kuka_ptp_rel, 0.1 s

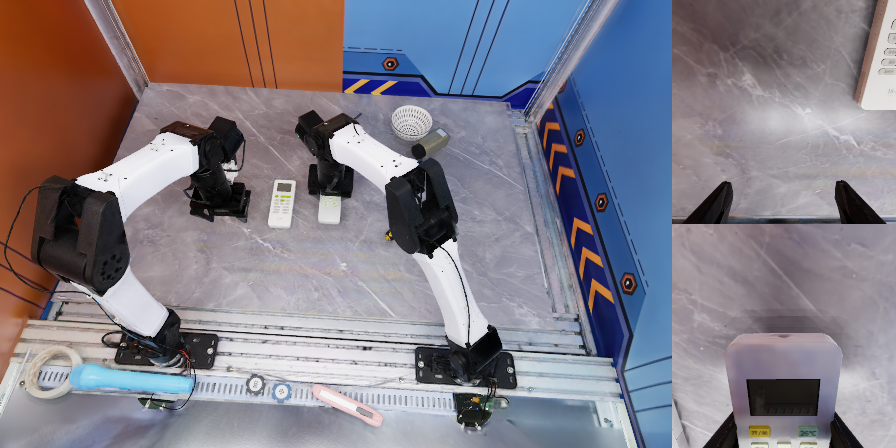R joints 39 137 119 -68 2 38, 384 -7 40, 10 1 -99, 1 -100 -1, 52. L joints -18 94 70 -66 1 -18, 274 216 94, 0 -2 -100, 1 -100 2, 70. Camera -162 -40 842, 50 2 -86, 6 -100 1

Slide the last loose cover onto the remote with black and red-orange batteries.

R: PTP_REL {A1 -0.03, A2 0.30, A3 -0.19, A4 0.35, A5 -0.08, A6 0.08}
R: GRIP(11.6)
L: PTP_REL {A1 -0.03, A2 -0.02, A3 0.04, A4 -0.07, A5 -0.08, A6 -0.05}
L: GRIP(69.8)
